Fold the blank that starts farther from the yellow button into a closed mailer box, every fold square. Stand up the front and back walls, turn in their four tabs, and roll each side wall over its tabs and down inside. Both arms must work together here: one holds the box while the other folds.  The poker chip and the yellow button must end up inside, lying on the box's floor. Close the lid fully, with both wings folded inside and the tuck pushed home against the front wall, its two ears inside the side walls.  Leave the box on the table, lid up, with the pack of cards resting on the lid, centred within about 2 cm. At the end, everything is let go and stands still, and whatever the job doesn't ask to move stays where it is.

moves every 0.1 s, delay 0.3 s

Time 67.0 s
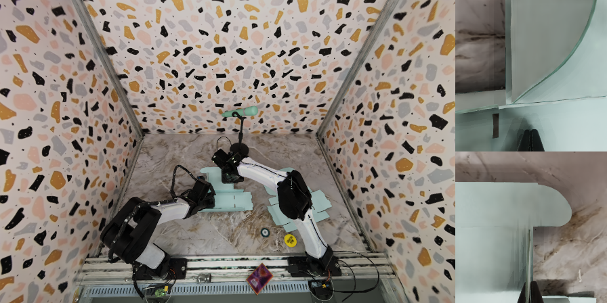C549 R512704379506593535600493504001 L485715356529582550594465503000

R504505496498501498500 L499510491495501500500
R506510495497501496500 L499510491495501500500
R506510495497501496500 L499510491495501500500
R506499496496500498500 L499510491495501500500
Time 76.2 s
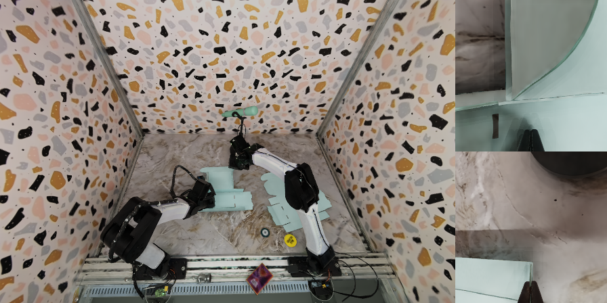C549 R514703399477591535597524501000 L485715356529581551594465503000

R508509495496497484500 L499510490494501501500
R509508495496498488500 L499510490494501501500
R509508495496499491500 L499510490494501501500
R509508495497499494500 L499510490494501501500
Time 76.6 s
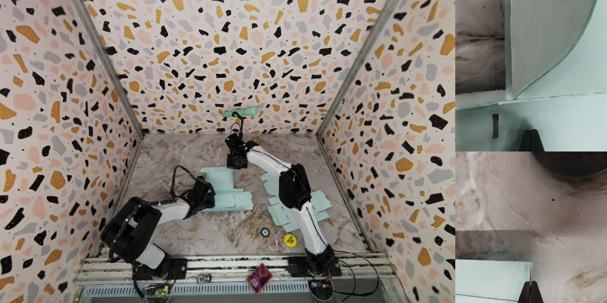C549 R513703399487594532599513502000 L485715356529581551594465503000

R509509495497499494500 L499510490494501501500
R509509495497499495500 L499510490494501501500
R509509495497499495500 L499510490494501501500
R509509495497499495500 L499510490494501501500
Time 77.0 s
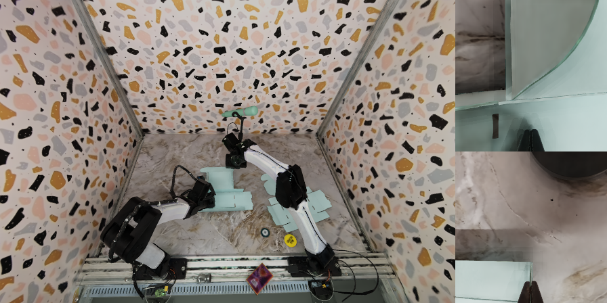C549 R513703399490594532600510503000 L485715356529581551594465503000

R508509495497499495500 L499510490494501501500
R507509495497499496500 L499510490494501501500
R507507495497499496500 L499510490494501501500
R506504496497499497500 L499510490494501501500
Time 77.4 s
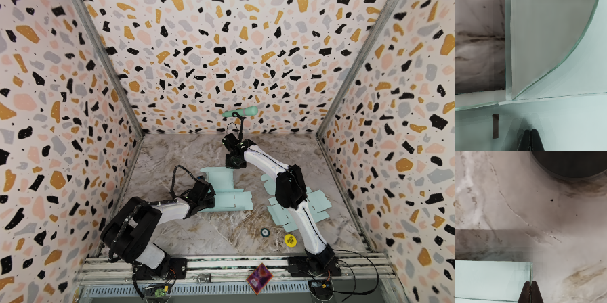C549 R513703399491594532600508503000 L485715356529581551594465503000

R505502498 L498510490494501501500
R504501499 L498510490494501501500
R503499501 L498510489494501501500
R502497501 L497510489494501501500
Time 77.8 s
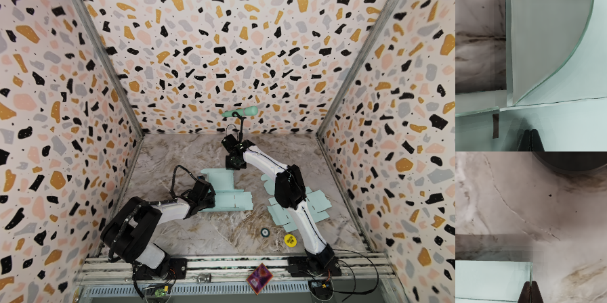C549 R514705397493595530600506503000 L485715356529581551593464503000

R501497502 L497510489494501501500
R501497502 L497510489494501501500
R501497502 L497510489494501501500
R501499502 L497510489494501501500
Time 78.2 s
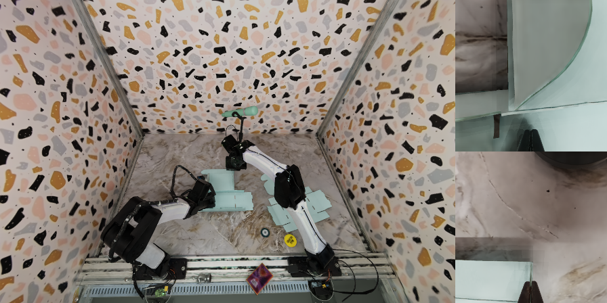C549 R514706397494595529600505504000 L485715356530581551593464503000

R500499502 L497510489494501501500
R500499502 L497510489494501501500
R501499502 L497510489494501501500
R501499502 L497510489494501502500
L497510489494501502500
R501499501501500500526 L497510489494501502500
R501499501501500500526 L497510489494500502500
R499499501501502502517 L497510489494500502500
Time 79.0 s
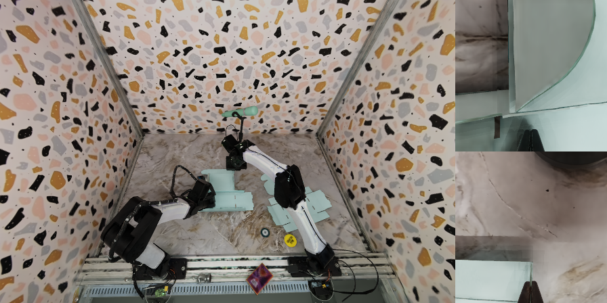C549 R514705397494596529600505504000 L486715356530581551593464503000

R492498500501503504500 L496510489494500502500
R488497499502503505500 L496510489494501502500
R487495500502503505500 L497510489494501502500
R489495501502502505500 L497510489494501502500
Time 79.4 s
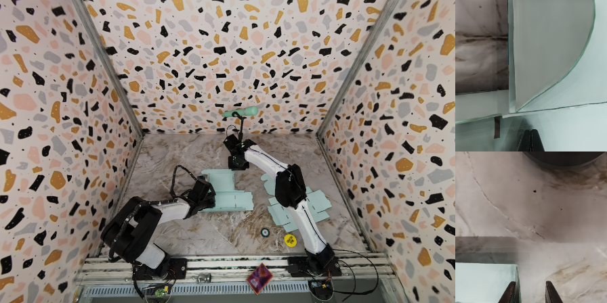C549 R518707397497596527600501506025 L486715356530581551593464503000

R491494501502501504500 L496510489494500502500
R493495500501500503500 L496510489494500502500
R496496500 L496510489494500501500
R498496500 L497510489494501502500
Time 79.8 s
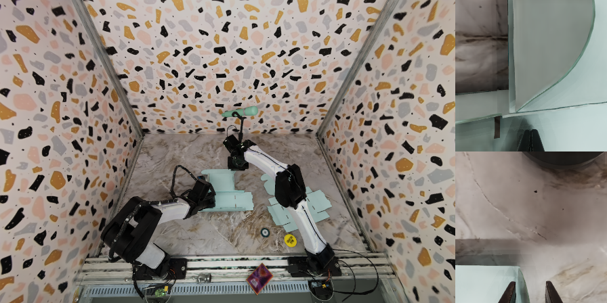C549 R517706398496596529600503504025 L486715356530581551593464503000

R499496500 L497510489494501502500
R499496500 L497510489494500501500
R500496500 L497510489494500501500
R500496501 L497510489494501502500
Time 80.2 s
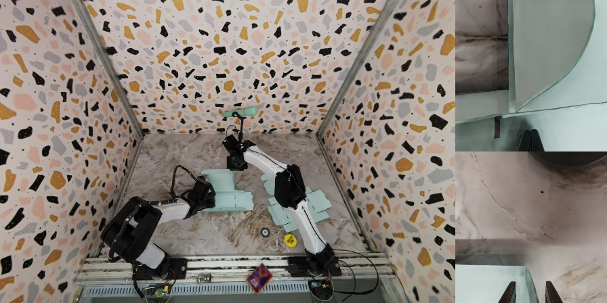C549 R516706397495596529600504504025 L486715356530581551593464503000

R500496501 L496510489494501502500
R500496501 L497510489494501502500
R500496501 L497510489494500501500
R500497500 L496510489494500502500
R500498500 L496510489494500502500
L497510489494501502500
L496510489494501502500
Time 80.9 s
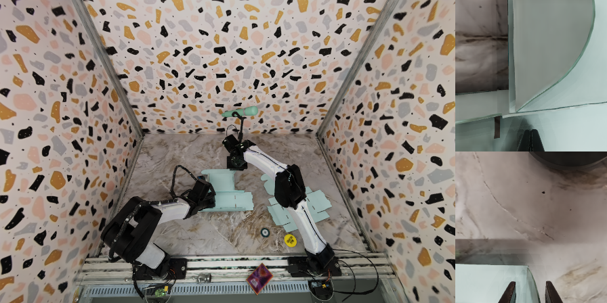C549 R515706398494596529600505504025 L486715356530581551593464503000

L496510489494500501500
L497510489494500501500
L497510489494500502500
R499499500502500496500 L497510489494501502500
R498499500503501491500 L496510489494501502500
R498500500504501487500 L497510489494501502500
R500509500503501483500 L497510489494500501500
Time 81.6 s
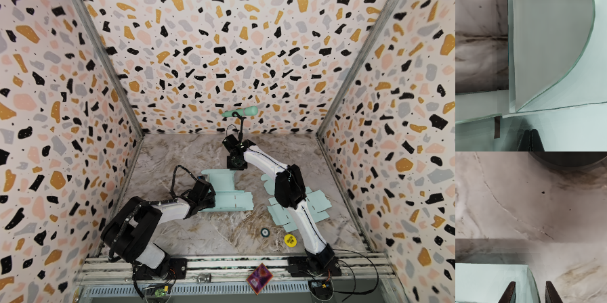C549 R515705398494596529600505504025 L486715356530581551593464503000

R507527497499502484500 L497510489494500501500
R513538496495503485500 L497510489494500502500
R516537496494503488487 L496510489494501502500
R513531499496503491487 L496510489494501502500
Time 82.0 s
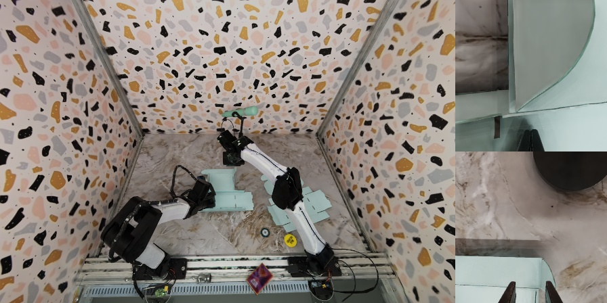C549 R510697398499593538600498506025 L486715356530581551593464503000

R510527501497503493492 L497510489494501502500
R509526501497503494500 L497510489494500501500
R508524501497503495500 L497510489494500501500
R506517500498502496500 L497510489494501502500
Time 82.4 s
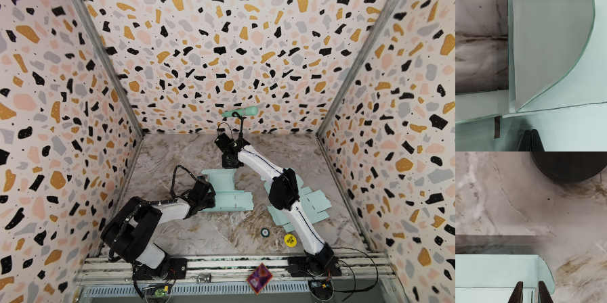C549 R512700397504593536600493506012 L486715356530581551593464503000

R504507501499501498494 L497510489494501502500
R503500501500501499494 L497510489494501502500
R502499501 L496510489494500501500
L496510489494500501500
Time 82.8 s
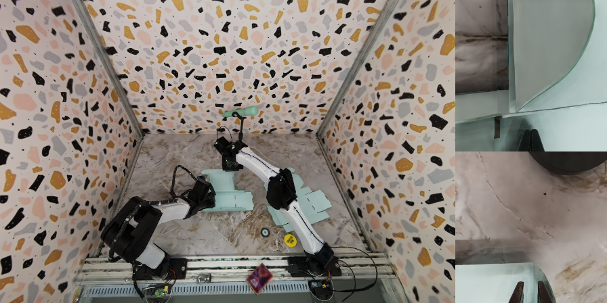C549 R513705397509594534599489504007 L486715356530581551593464503000

L497510489494500502500
L496510489494501502500
L496510489494501502500
L497510489494501502500
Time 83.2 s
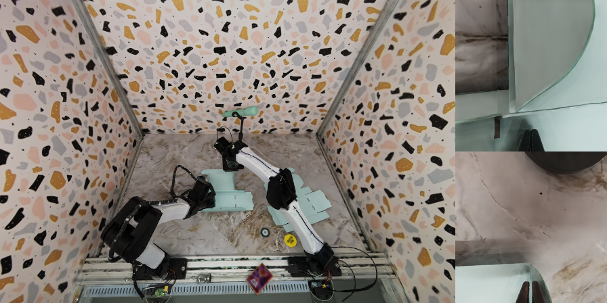C549 R514705397509594533599489504003 L486715356530581551593464503000

L497510489494500501500
L496510489494500502500
L496510489494500502500
L497510489494501502500
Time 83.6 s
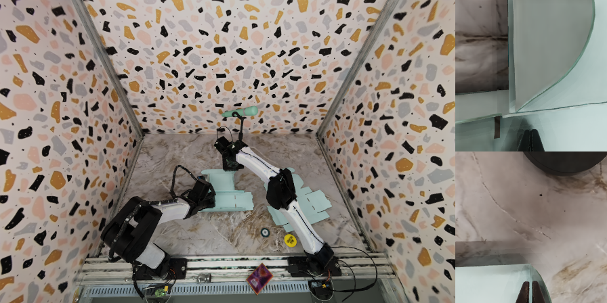C549 R514705397509594533599489504003 L486715356530581551593464503000

L497510489494501502500
L497510489494500501500
L496510489494500501500
L497510489494501502500
R500500499500500501523 L497510489494501502500
R500500499500500500523 L496510489494500501500
R500500500500500500513 L496510489494500501500
R500500499 L497510489494501501500
L497510489494501502500
L497510489494501502500
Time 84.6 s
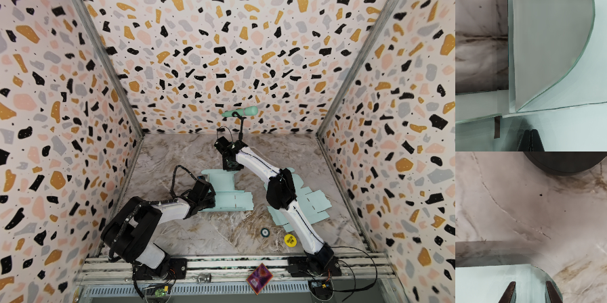C549 R514705397509594533599489504025 L486715356530581551593464503000

L497510489494500501500
L497510489494500501500
L497510489494500501500
R499498501 L496510489494501502500
R499498501 L497510489494501502500
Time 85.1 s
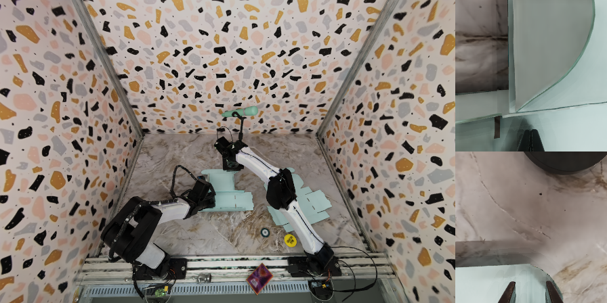C549 R514706397510594533599488504025 L486715356530581551593464503000

R499498501 L497510489494501502500
R499498501 L497510489494500501500
R499498501 L496510489494500501500
R499498500 L497510489494500502500
R499498500 L497510489494501502500
R499498500 L497510489494501502500
R499498500 L496510489494501502500
R499498500 L497510489494500501500
L497510489494500501500
R499498500 L497510489494501501500
L496510489494501502500
R499498500 L497510489494501502500
R499498500 L497510489494500501500
L497510489494500501500
L497510489494501501500
L497510489494501502500
L497510489494501502500
L496510489494500501500
L496510489494500501500
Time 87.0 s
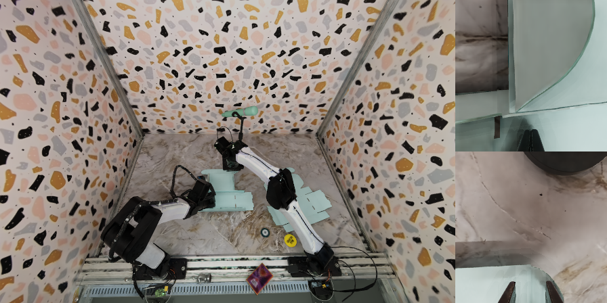C549 R514705397509594533599489503025 L486715356530581551593464503000

R501494500500499502500 L497510489494500501500
R501487500500499504500 L497510489494501502500
R500481499500499506500 L496510489494501502500
R500475499499499508500 L497510489494501501500
R503478500500500510500 L496510489494500501500
R505485500499501511500 L497510489494501502500
R505491500500501512500 L497510489494501502500
R502494503501501514500 L497510489494500501500
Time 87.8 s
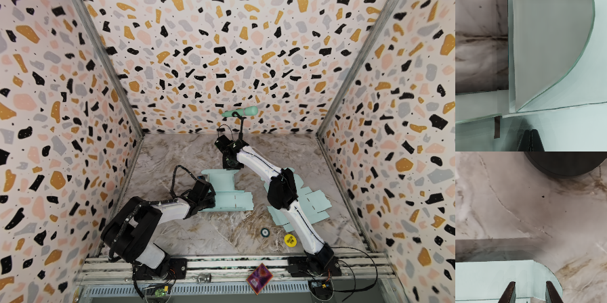C549 R514701397504594534600495503025 L486715356530581551593464503000

R499496504501501514518 L497510489494500501500
R497494505502502515518 L497510489494501501500
R497493506503502516510 L497510489494501502500
R498493505503502516500 L497510489494501502500
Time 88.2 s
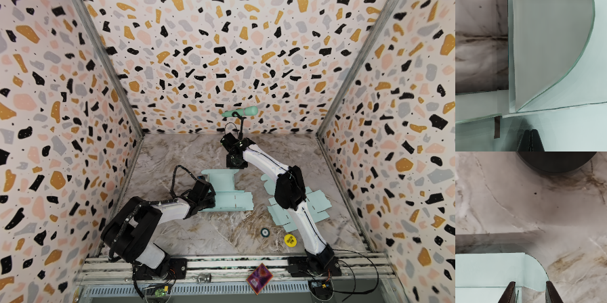C549 R517700396498595532600502501034 L486715356530581551593464503000

R498491506503502519500 L496510489494500501500
R499489508504503523500 L496510489494500501500
R500492506503504525500 L497510489494500501500
R499493506504504527500 L497510489494501502500
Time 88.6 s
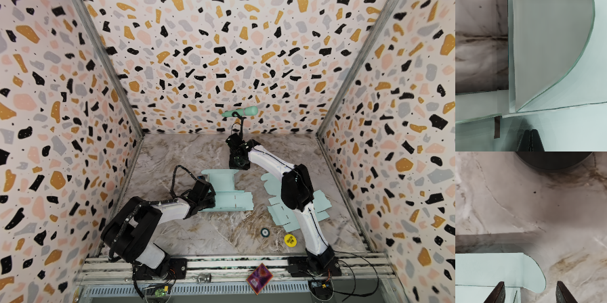C549 R518700396488594533599513498043 L486715356530581551593464503000

R495494507504504528500 L497510489494501502500
R493495506504503528500 L496510489494501502500
R492493507504503529500 L497510489494500501500
R493492507504503529500 L497510489494500501500
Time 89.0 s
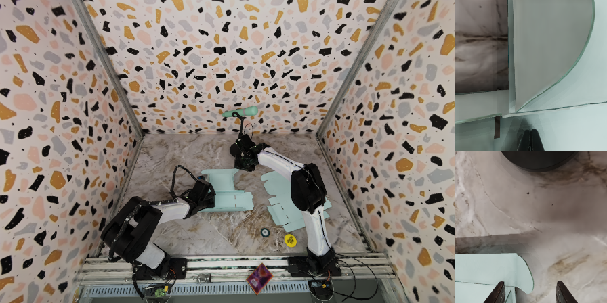C549 R522702396473590534595531491043 L486715356530581551593464503000

R489492506505501523500 L497510489494501502500
R484493505506500516500 L496510489494501502500
R480495504506498511500 L497510489494501502500
R483497502505498508500 L497510489494501501500
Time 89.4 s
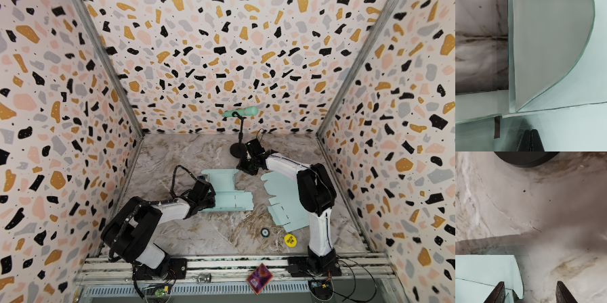C549 R523705396458583535585550484043 L486715356530581551593464503000

R484501498503497506500 L497510489494500501500
R486505496502497505500 L497510489494500501500
R487508496501497504500 L496510489494500501500
R488510496501497503500 L497510489494501502500
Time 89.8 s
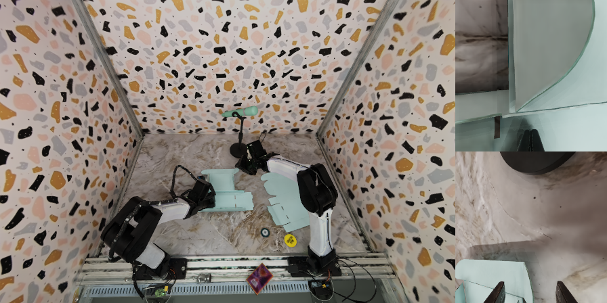C549 R520704398453579539582556485043 L486715356530581551593464503000

R489511496501497503500 L497510489494501502500
R492512496500497502500 L497510489494501502500
R494512496500498502500 L497510489494500501500
R496512497 L496510489494500501500
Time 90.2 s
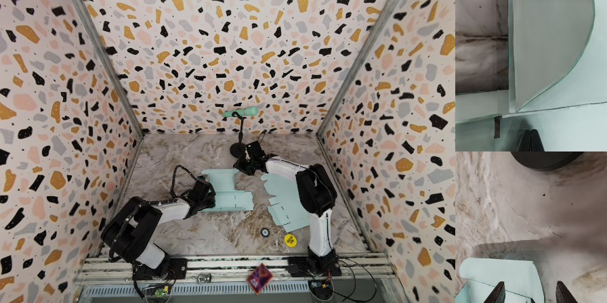C549 R518703397451578540581557486043 L486715356530581551593464503000

R496512497 L497510489494501502500
R496512497 L497510489494501502500
R496511497500497501500 L497510489494501501500
R496510497 L497510489494500501500
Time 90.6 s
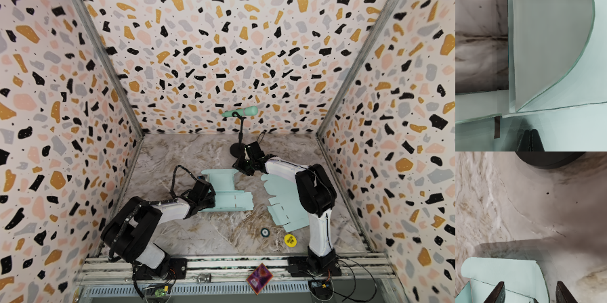C549 R517704397451577540580558486043 L486715356530581551593464503000

R496508498 L497510489494501502500
R497505498 L497510489494500502500
R498501499 L496510489494500501500
L496510489494500501500
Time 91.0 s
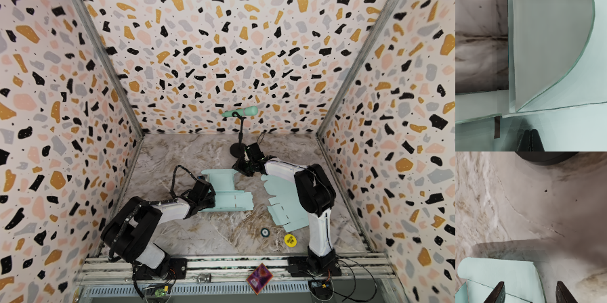C549 R517706397450577539580558487043 L486715356530581551593464503000

L497510489494501502500
L497510489494501502500
L496510489494501502500
R500500500500500500476 L497510489494500501500
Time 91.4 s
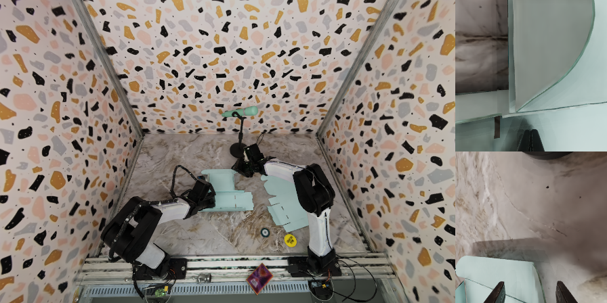C549 R516707396449577539580559488043 L486715356530581551593464503000

R501500500500501500476 L497510489494500501500
R500499500500501500487 L497510489494501502500
L496510489494501502500
L496510489494501502500
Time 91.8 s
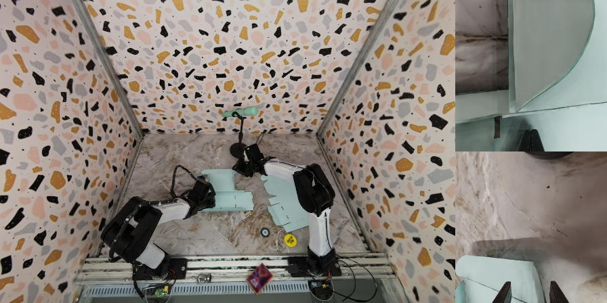C549 R516707396449577539580559489020 L486715356530581551593464503000

L496510489494500501500
R501500501500501500486 L497510489494500501500
R501500501500501500486 L497510489494501501500
R501500501500501500494 L497510489494501502500
L497510489494501502500
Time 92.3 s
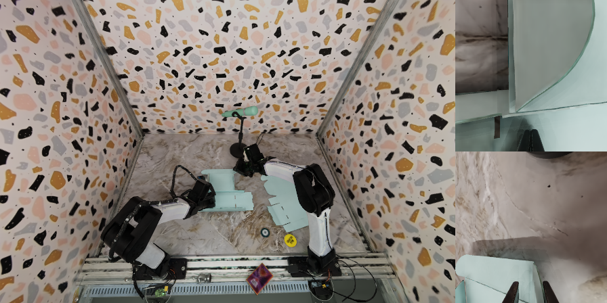C549 R516707396449577539580559489011 L486715356530581551593464503000

L497510489494501501500
L496510489494500501500
R500499500499499497500 L497510489494500501500
R500500500498498494500 L497510489494501502500
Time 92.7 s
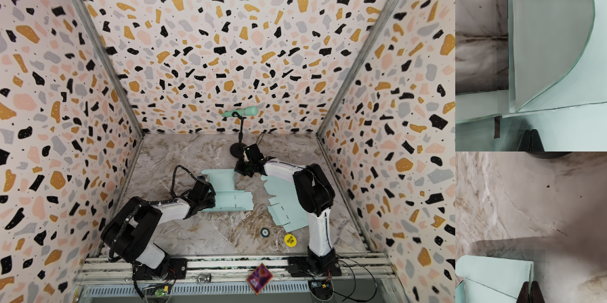C549 R516707396450578538581558488002 L486715356530581551593464503000

R500499500497498492500 L497510489494501502500
R499499500497496490500 L497510489494501502500
R499499500498495486500 L497510489494500501500
R499498500499494483500 L497510489494501501500
R499498500500493480500 L496510489494501501500
R500498499501493479500 L497510489494501502500
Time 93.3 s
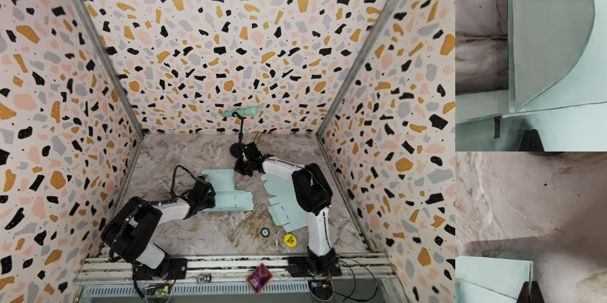C549 R516707396455582535585552488002 L486715356530581551593464503000

R501499498501493479500 L497510489494501502500
R502499497500493478500 L497510489494501501500
R502500497500493479500 L497510489494501501500
R502500497500493480500 L497510489494501502500
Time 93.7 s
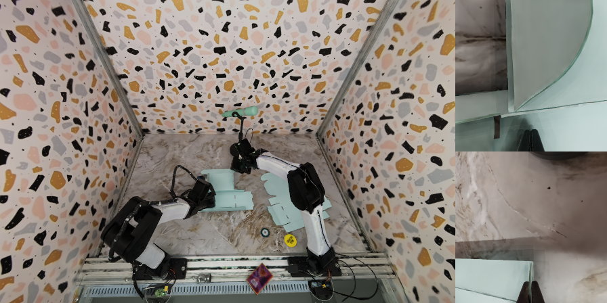C549 R515707397469589534593535493002 L486715356530581551593464503000

R503500495499494481500 L497510488494501501500
R504499496499494483500 L497510489494501501500
R504500495499495483500 L497510489494501501500
R504500495499495484500 L497510489494501501500
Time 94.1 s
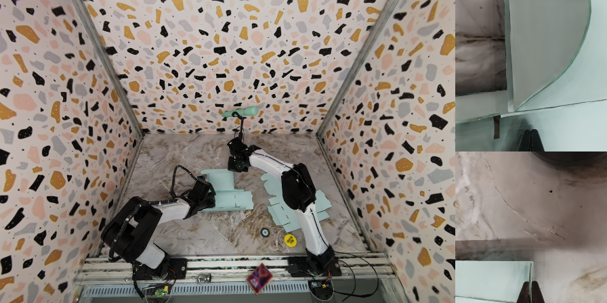C549 R514706397483593534598518499002 L486715356530581551593464503000

R504500496499496485500 L497510489494501501500
R504500496499496487500 L497510489494501501500
R505500496499497491500 L497510489494501501500
R505499496499498494500 L497510489494501501500
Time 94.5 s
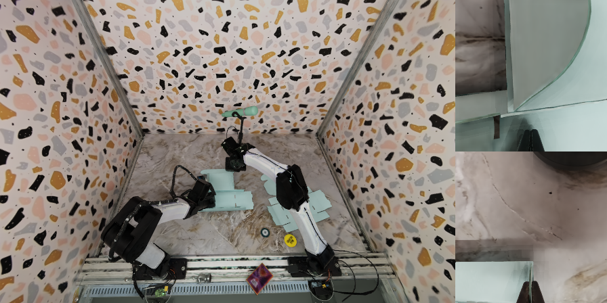C549 R513706397494594534600505502002 L486715356530581551593464503000

R505499496498498495500 L497510488494501501500
R505499496498498496500 L497510488494501501500
R505499496498499496500 L497510488494501501500
R505501496498499496500 L497510489494501501500
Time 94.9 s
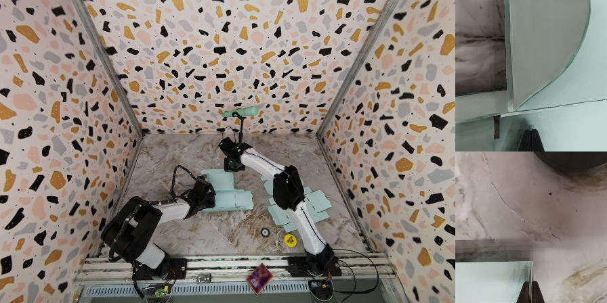C549 R513706397498594534600501504002 L486715356530581551593464503000

R504501498499500497500 L497510489494501501500
R503501499 L497510489494501501500
R503502499 L497510489494501501500
R503502499 L497510488494501501500
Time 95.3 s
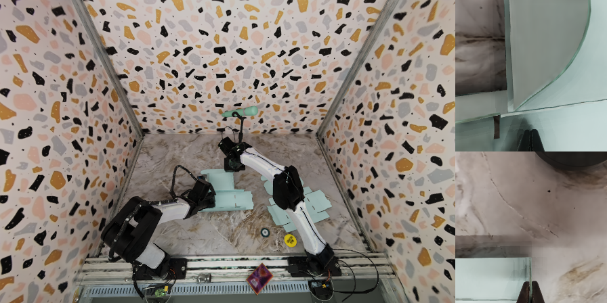C549 R513706396499594533600499505002 L486715356530581551593464503000

R503502499 L497510488494501501500
R503502499 L497510488494501501500
R503501499 L497510489494501501500
R502501499 L497510489494501501500
R502501499 L497510489494501501500
R502501499 L497510489494501502500
R501500499 L497510489494501502500
L497510489494501502500
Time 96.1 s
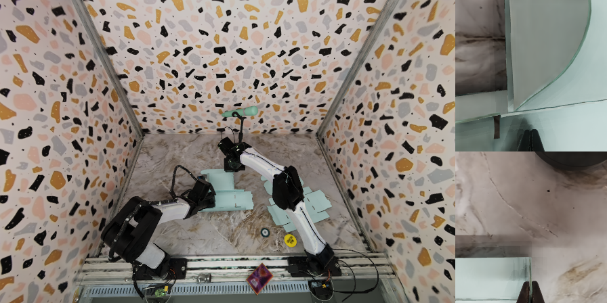C549 R514706396500594533600498505002 L486715356530581551593464503000

L497510489494501502500
R501500499500500500522 L496510489494501502500
R500500499500500500522 L496510489494501502500
R498500501500500501512 L497510489494501502500
R497499502 L497510489494501502500
